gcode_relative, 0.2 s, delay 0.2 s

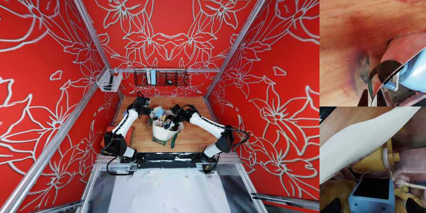R 219 5 178, 2 56 -83, 77 52 37, 83. L 355 175 198, 50 -31 -81, -34 -93 14, 10. Camera -149 80 879, 64 -1 -77, -1 -100 1

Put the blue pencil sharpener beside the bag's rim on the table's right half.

T1 G91 G1 X0.2 Y0.6 Z0.1 A0.0 B0.0 C0.0 S83.7
T2 G91 G1 X0.0 Y0.0 Z0.0 A0.0 B0.0 C0.0 S0.0
